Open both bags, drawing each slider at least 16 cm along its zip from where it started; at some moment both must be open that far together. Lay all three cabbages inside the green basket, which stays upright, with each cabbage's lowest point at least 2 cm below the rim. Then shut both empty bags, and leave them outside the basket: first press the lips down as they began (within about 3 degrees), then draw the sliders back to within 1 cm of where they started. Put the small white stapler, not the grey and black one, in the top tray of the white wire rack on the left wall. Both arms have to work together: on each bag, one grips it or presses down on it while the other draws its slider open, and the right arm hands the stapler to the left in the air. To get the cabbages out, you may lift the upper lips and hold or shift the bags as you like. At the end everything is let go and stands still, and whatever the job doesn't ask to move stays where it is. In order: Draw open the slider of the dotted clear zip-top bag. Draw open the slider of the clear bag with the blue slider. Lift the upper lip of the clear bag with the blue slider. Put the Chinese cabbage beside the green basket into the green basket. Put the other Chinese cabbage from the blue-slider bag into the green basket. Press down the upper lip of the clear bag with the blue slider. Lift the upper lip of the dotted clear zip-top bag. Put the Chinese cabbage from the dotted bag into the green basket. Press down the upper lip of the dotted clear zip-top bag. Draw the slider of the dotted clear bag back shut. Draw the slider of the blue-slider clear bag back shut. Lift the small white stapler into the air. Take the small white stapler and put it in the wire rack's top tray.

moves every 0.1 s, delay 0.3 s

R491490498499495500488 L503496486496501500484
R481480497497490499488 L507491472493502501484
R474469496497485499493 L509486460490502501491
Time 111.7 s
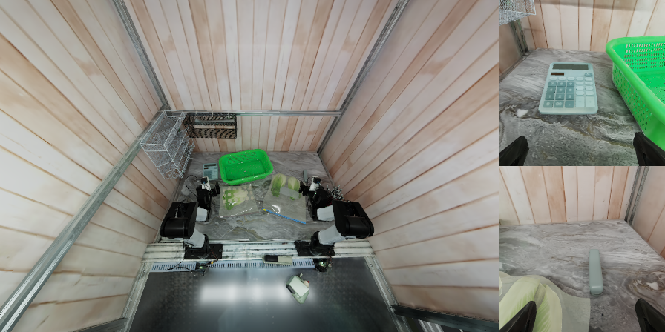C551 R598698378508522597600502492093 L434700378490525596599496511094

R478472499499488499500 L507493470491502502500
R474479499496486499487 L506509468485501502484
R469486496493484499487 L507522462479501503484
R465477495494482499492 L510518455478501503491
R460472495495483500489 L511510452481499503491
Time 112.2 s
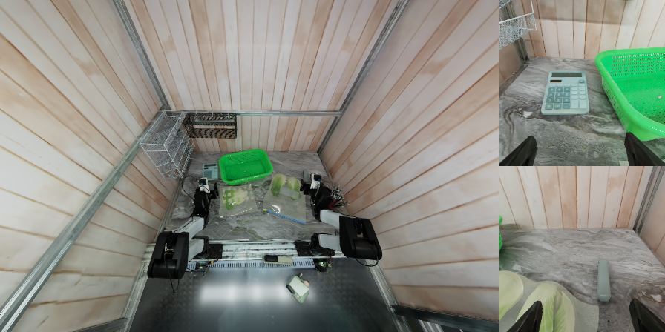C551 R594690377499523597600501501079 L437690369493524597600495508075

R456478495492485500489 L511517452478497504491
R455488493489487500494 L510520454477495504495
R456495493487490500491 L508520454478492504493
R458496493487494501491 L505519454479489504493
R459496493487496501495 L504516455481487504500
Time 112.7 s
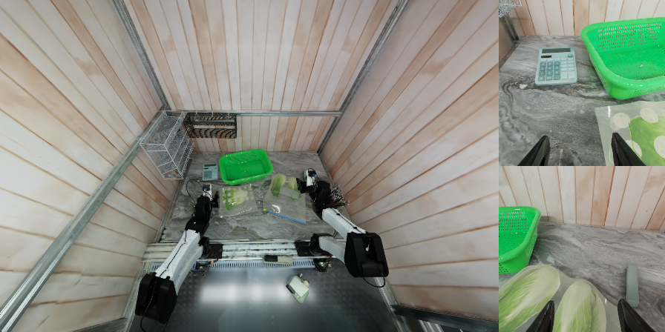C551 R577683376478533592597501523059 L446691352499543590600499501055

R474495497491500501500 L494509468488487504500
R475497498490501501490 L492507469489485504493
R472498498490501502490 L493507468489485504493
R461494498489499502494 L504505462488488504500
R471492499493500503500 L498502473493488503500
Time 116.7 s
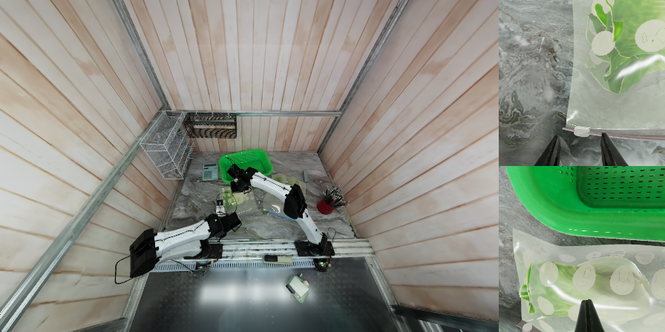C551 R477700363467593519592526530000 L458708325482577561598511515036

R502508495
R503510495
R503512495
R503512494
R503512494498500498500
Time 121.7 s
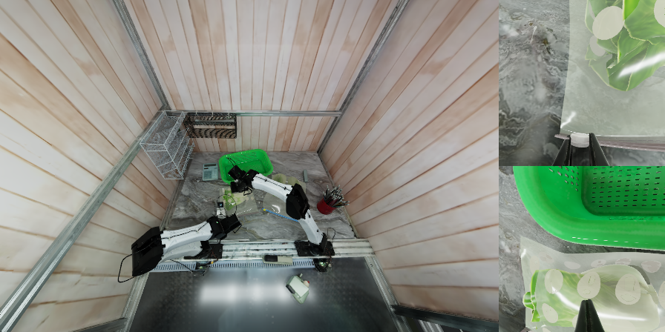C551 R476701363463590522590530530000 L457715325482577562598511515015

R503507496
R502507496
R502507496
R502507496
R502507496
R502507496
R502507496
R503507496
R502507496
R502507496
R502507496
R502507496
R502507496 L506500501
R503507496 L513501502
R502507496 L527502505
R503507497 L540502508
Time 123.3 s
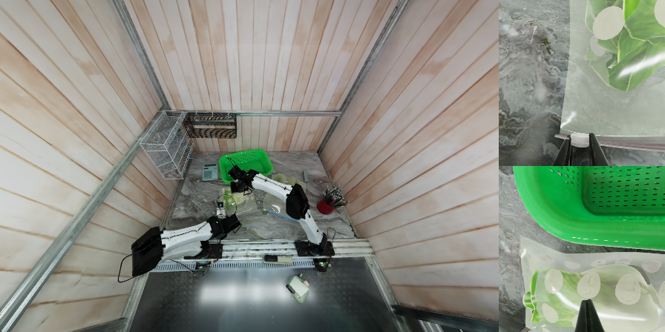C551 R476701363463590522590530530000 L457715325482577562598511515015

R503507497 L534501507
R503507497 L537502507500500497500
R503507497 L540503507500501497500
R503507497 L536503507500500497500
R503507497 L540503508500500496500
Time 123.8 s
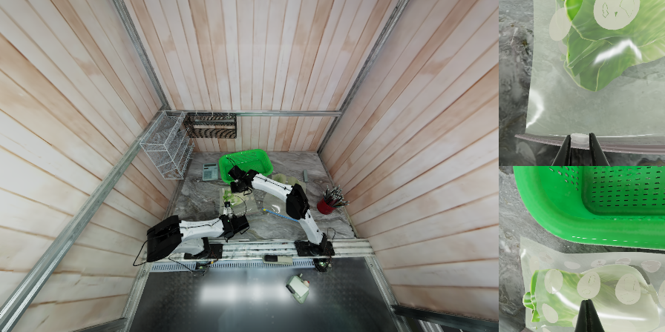C551 R476701363463590522590530530000 L466716326480576562598514515015

R503507497 L542503508500501496500
R503507497 L538503507500501496500
R503507497 L541503508500501496500
R503507497 L542503508500501496500
R503507497 L540502508500501496500
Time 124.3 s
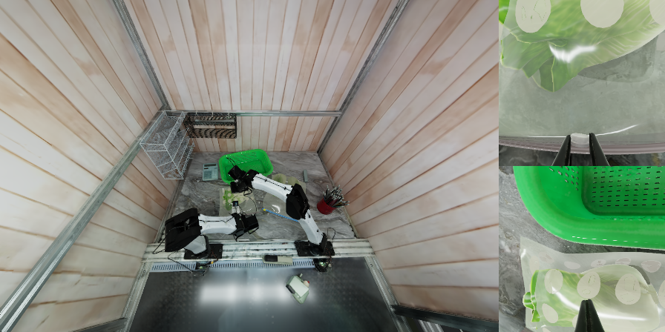C551 R476701363463590522590530530000 L479717328479576561598515516015

R502507497 L537502507500501496500
R502507496 L532502506500501496500
R503507497 L532501506500501497500
R503507497 L529501506500501497500
R503507497 L526501505500501497500
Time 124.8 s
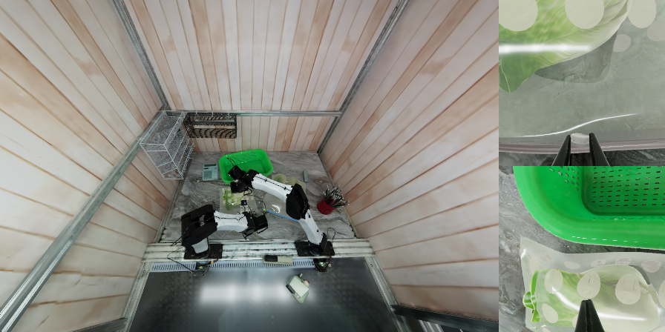C551 R476701363463590522590530530000 L489718330479576561598514515015

R503507497 L521500505500501497500
R502507497 L520500505500501497500
R503507497 L520500504500501497500
R503507497 L520500505500501497500
R502507496 L520500505501501497500
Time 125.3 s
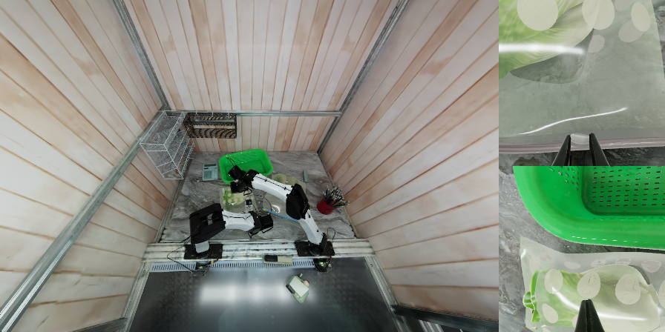C551 R476701363463590522590530530000 L495719331479576561598514515015

R503507497 L518500504501501497500
R503507497 L516500504501501497500
R503507497 L513500504
R503507497 L512500504
R503507497 L512500504
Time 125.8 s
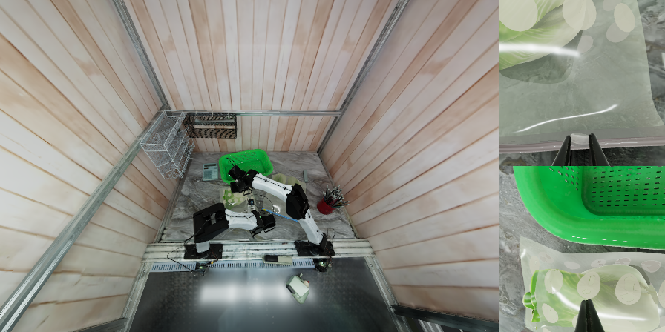C551 R476701363463590522590530530000 L498719331480576561598514515015

R503507497 L512499504
R502507496 L510499504
R503507497 L508499503
R503507497 L506499502
R503507497 L505499502
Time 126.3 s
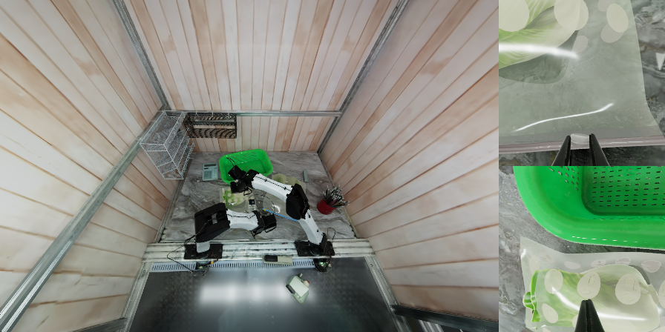C551 R476701363463590522590530530000 L500719331480577561598514515015

R503507497 L503499502
R503507497 L502499502
R502507496
R503507497
R503507497
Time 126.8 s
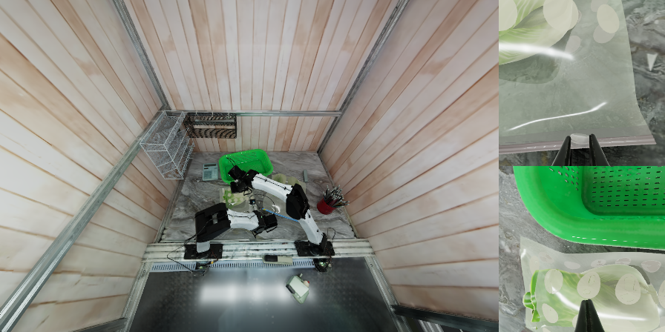C551 R476701363463590522590530530000 L501720331482577561598511515015

R503507497
R503507497
R503507497
R502507496 L499499501
R503507497 L498499501
R503507497 L498499501
R503492497 L498499501
R503477497 L498499501
R504463497 L498499501
R503463498 L498499500
R507452501502500502514 L497499500
R509442507506501505506 L496500499
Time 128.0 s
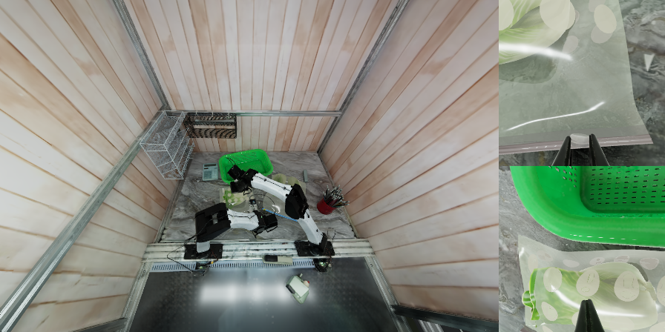C551 R477700362468593518592526529000 L502720332483577562598510514015

R506439513508502508500 L496500498
R515446516510503509500 L497501498
R526452519512504508506 L497501498
R536452520515505508506 L497501498
R522444527518505512500 L497501498
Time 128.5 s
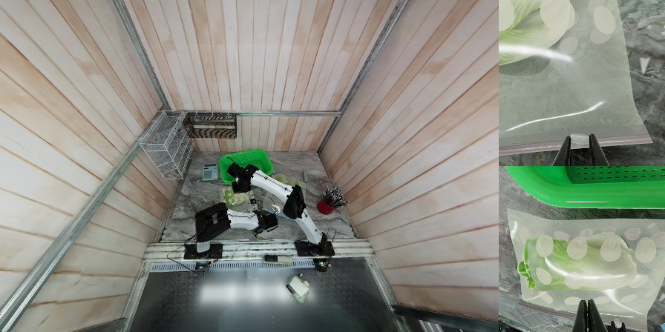C551 R483695357476596512594520528003 L502719332483576562598510514015

R519439530520504514506 L497501498499499501514
R519442531521504514506 L498501498499500501513
R529449528520504511500 L499501498499500500509
R520450528519504512500 L501501498
R520449531520504512506 L502487497
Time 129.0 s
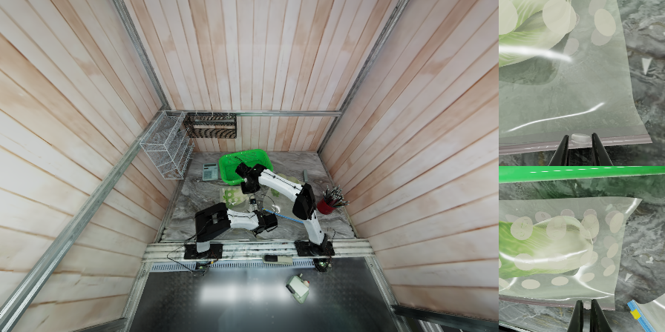C551 R499694356485598512596512524012 L501719332482576563598511515027

R522451530521504512506 L502473496
R531453528521504510500 L504459496
R521452528520504511500 L504465496
R521451530521504510506 L496470502497499496500
R523453529521503509506 L488476507494499495500
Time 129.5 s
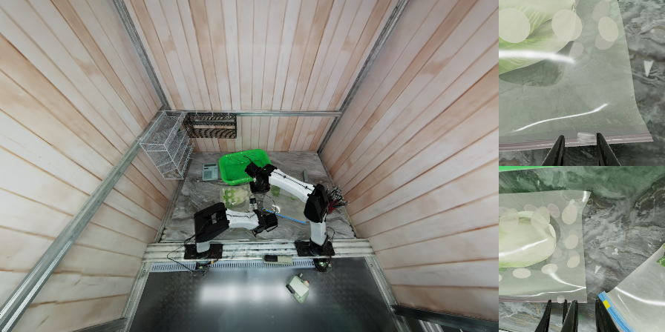C551 R513693356489598515597508521017 L501715332481576563598512515027

R533457526521504508500 L486473512493500492500
R524456526520503509500 L492479510493501493500
R525455528521504509506 L492483512492503491495
R526456529522504508506 L491487516490504489495
R535459526522504506500 L488483523489504485494
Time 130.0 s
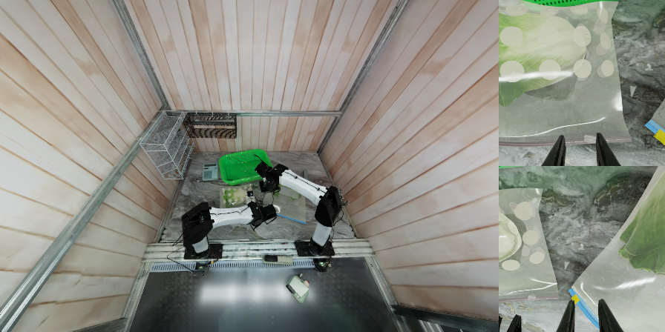C551 R529691357494598520598502517022 L498700337485577562598504518027

R526458526521503507500 L494487516491504487500
R522459526522503507506 L498489515491506486494
R519462524522503506506 L499489517490507485494
R523467521522504504500 L497482524490507482495
R516471516523509503500 L502473531490506477494
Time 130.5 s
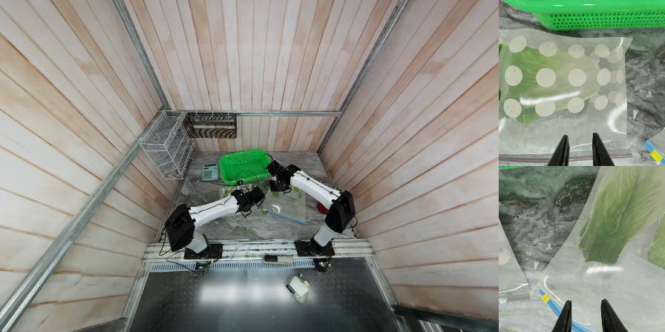C551 R541689359498597524599499514029 L490694345491583555598496521020

R508476512526513502500 L512469533490508474494
R501475514525513503500 L517478521492509478500
R487479510525514504500 L526489515493514482500
R478481510525518506500 L534498510494519486500
R472486505525519506500 L538496515495520485500
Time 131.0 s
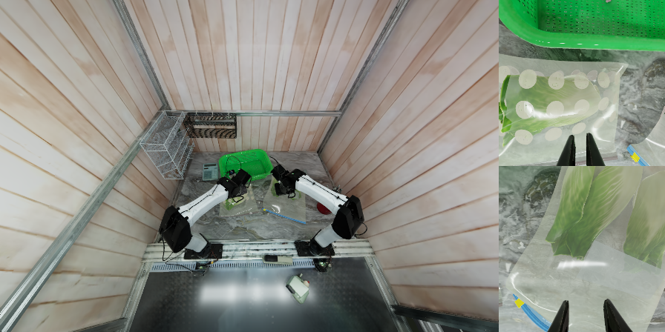C551 R549692355507595529599489509033 L484686357507588546595479525010

R469492503524521506500 L542493519497520484500
R470497502523522505500 L547491519499519483500
R469498500522523505500 L553492519500520483500
R476491507521519508500 L544493514501516486500
R475489507521519509500 L545492515501516485500
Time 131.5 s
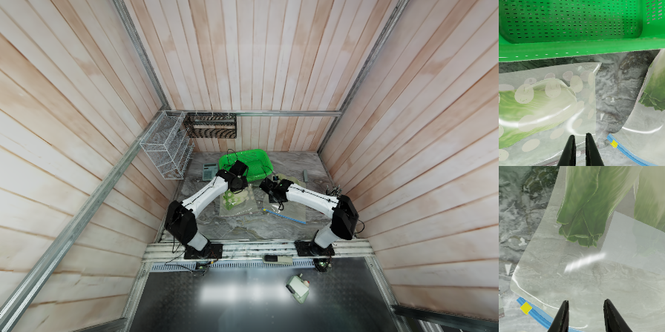C551 R542697348520590538598480497033 L491685363524590537594469514009

R470488505521519510500 L547491515501516485500
R464493500521520508500 L553490518501518483500
R469491502518515509500 L544492514501515485500
R475496503517513510500 L547492513501516484500
R478500504515512511500 L551490514501518483500
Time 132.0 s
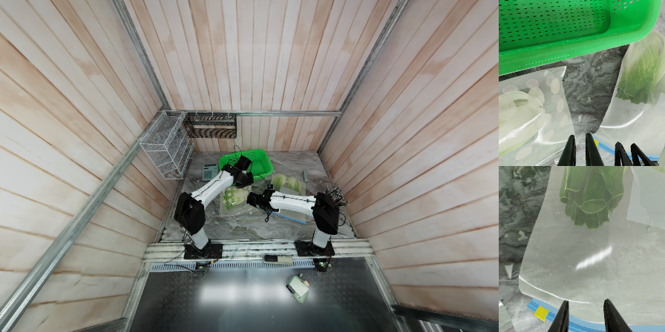C551 R533706340535583543593472477033 L504685369540587529591458500009

R476504505514510511500 L554489517501518483500
R476499507513507512500 L556490517501519482500
R479489512512505513500 L557491515500521482500
R479489512509504515500 L554490513500520482500
R479489512508503514500 L556492510499521482495
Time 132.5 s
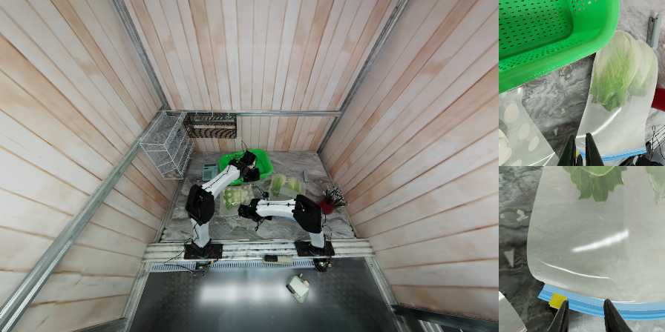C551 R530713335544578546589470466033 L515684375552583522585449490009

R479488512507502514500 L555494505498522482495
R479488512507501513500 L551495502498521483495
R480489512506501512500 L551500495498517486500
R485489510505501510500 L551504488497514489500
R492490508504501507500 L554506483498511491500
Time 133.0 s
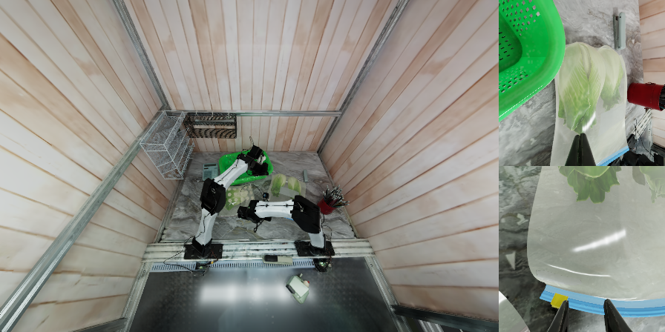C551 R528713335543577547589473462033 L532683384567574512574437476000

R497491505503500504500 L554509480498508492507
R500492503502500502500 L548515481498506493500
R502494502 L542517488499504493500
R503498501 L531514496500502493500
R503500501 L521518500500501493500
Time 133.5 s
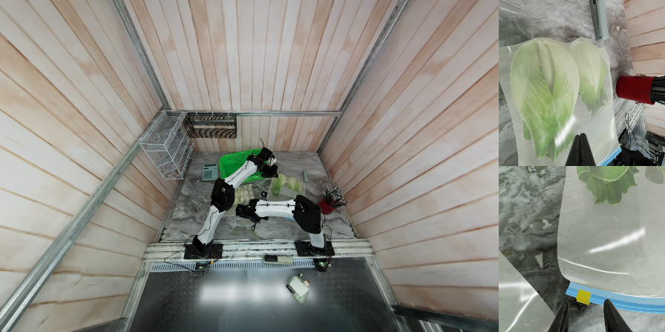C551 R523712337536579550591484461033 L547687379571570502568433470000

R503500500 L514520502501501494500
R502500500 L511521503501502494500
R502500499 L512513503502502493500
R502501499 L513508503502503493500
R502501499 L511507502502503494500
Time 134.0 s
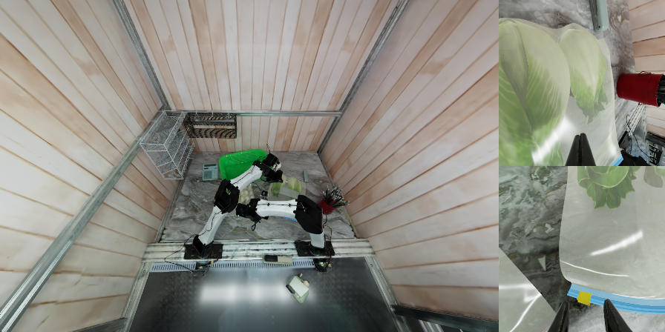C551 R523711338535578551591485461033 L554695376571570500567432470000

L509509500500503495500
L508512499500503495500
L506515498500503496500
L505518497499502497500
L502518496498502498500
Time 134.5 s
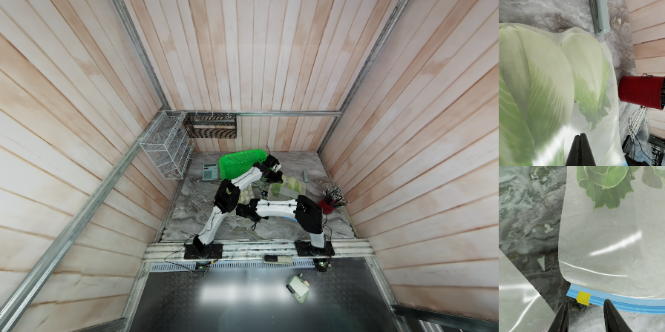C551 R524711338535578551591485461033 L555696377573568502565431469000

L501517496
L500517496497501500500
L500517496497501501500
L499517496497501501500
L499517496497501501500
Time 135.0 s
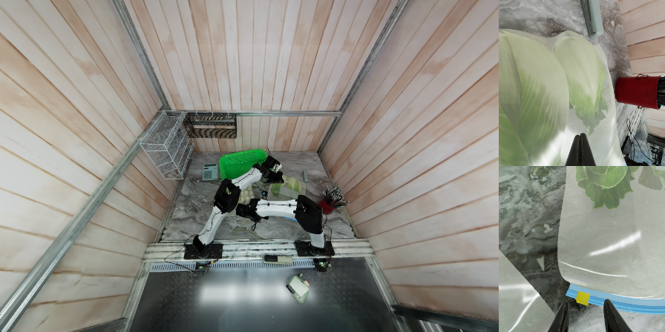C551 R524711338536578551591484461033 L557697377576565502562429466000

L499517496497501502500
L498516496496501502500
L497515496496500503500
L497515496496500503500
L497514496497500503500
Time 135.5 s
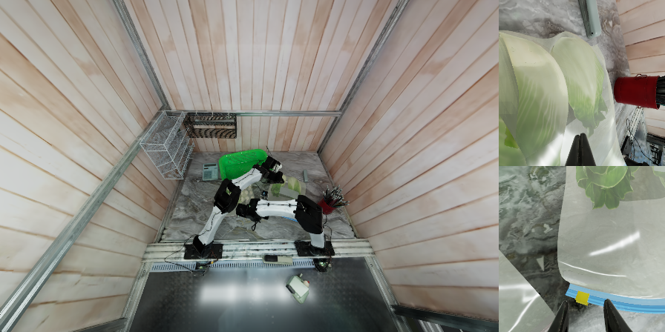C551 R524711338536578551591484461033 L557697377577564502560428466000

L497514496497500503500
L497514496497500503500
L497514496497500504500
L496514496496500504500
L496514496496500504500
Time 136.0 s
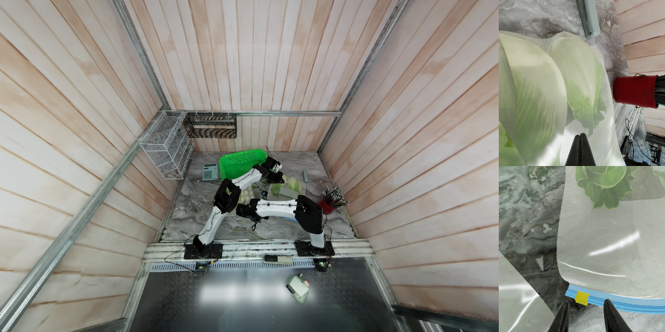C551 R524711338536578551591484461033 L558697377578562501559427465000

L496514496496500504500
L497512497497500504500
L497512497497500504500
L497512497497500504500
L497512497497500504500
L497512497497500504500
L497512497497500504500
L497512497497500503500
L497512497497500503500
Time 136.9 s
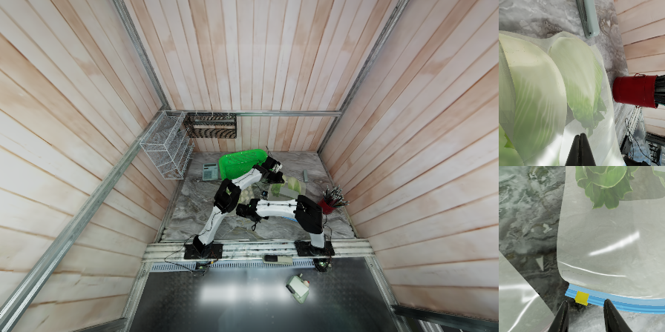C551 R524711338536578551591484461033 L558697377578562501559427465000

L497512497497500503500
L497512497497500503500
R499505500 L497512497497500503500
R499510501 L497512497497500503500
R498513501 L497512497497500503500
R497514501 L497512497497500503500
R497515501 L497512497497500503500
R497516501 L497512497497500503500
R497516501 L497512497497500503500
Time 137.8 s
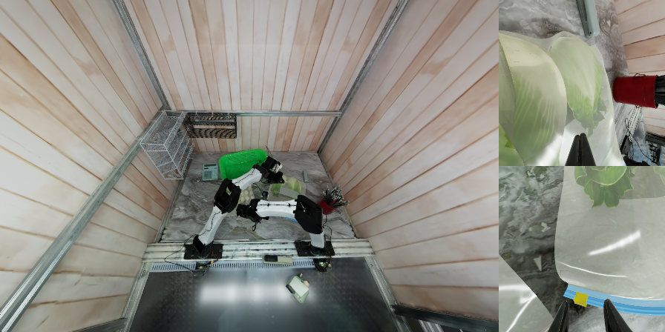C551 R524712338536578551591484461033 L558697377578562501559427465000

R497516501 L497512497497500503500
R497512501 L497512497497500503500
R498509501500500500495 L497512497497500503500
R498507501500500500495 L497512497497500503500
R498507501500500500494 L497512497497500503500
